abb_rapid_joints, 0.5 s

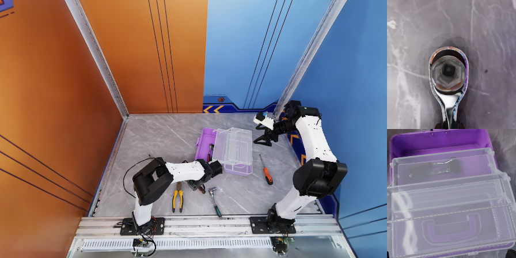R joints -10 99 102 -83 -42 -75, 350 -257 253, 25 63 -74, 93 -38 0, 92. L joints -59 108 68 -52 -19 -102, 212 62 17, 27 22 -94, 67 -74 2, 12. Camera -142 63 873, 65 0 -76, -1 -100 -1
T_ROB_R: MoveAbsJ [-10.5,99.0,101.7,-83.2,-41.6,-74.6], vmax, fine, tool0;
T_ROB_R: g_MoveTo 92.0;
T_ROB_L: MoveAbsJ [-59.4,108.3,68.1,-52.3,-19.5,-101.6], vmax, fine, tool0;
T_ROB_L: g_MoveTo 12.2;

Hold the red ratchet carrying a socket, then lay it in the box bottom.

T_ROB_R: g_MoveTo 78.8;
T_ROB_L: MoveAbsJ [-59.4,108.3,68.1,-52.3,-19.5,-101.5], vmax, fine, tool0;
T_ROB_L: g_MoveTo 0.0;
